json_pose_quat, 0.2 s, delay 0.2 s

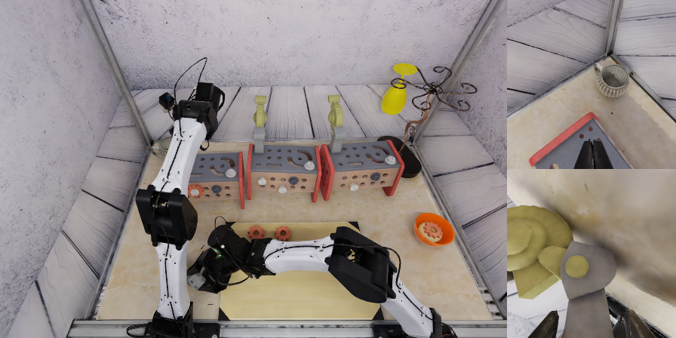R 138 281 54, -16 80 -57, -48 -57 -67, 54. L 500 348 280, 46 64 -62, 81 -58 0, 0. Camera -125 94 848, 65 2 -76, 1 -100 -2
{"right": {"position": [0.138, 0.281, 0.054], "rotation": [0.424, -0.866, 0.187, 0.185], "gripper": 0.054}, "left": {"position": [0.500, 0.348, 0.280], "rotation": [0.199, -0.799, -0.413, -0.390], "gripper": 0.000}}

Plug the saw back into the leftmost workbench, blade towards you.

{"right": {"position": [0.139, 0.283, 0.053], "rotation": [0.427, -0.865, 0.187, 0.185]}}
